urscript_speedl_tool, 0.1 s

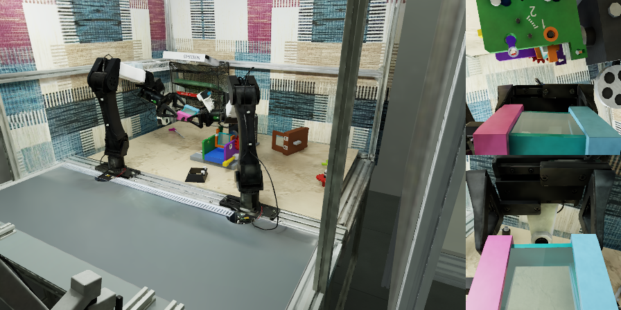R -172 380 1416, -93 9 35, 34 -16 93, 87. L -239 365 1436, 88 40 -24, 34 -17 93, 93. Camera 576, 0 37 93, 100 0 0

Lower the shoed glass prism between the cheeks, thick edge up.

speedl(in_tool([0.000, 0.000, 0.000, 0.00, 0.00, 0.00]), a=5) # right
rq_move(53) # right
speedl(in_tool([0.005, 0.003, -0.001, 0.02, 0.08, 0.11]), a=5) # left
rq_move(1) # left
